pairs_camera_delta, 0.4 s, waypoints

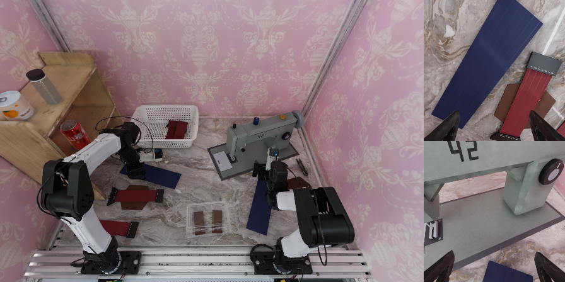R 249 102 917, 5 -43 90, 100 4 -3, 95. L -303 126 888, 14 58 80, 30 75 -60, 81. Camera 867, 0 -63 -77

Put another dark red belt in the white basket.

R: position x=+0 y=+0 z=+0 | L: position x=-22 y=+44 z=-26 rotation rx=-2.5 ry=+3.4 rz=+11.9 grip=+1
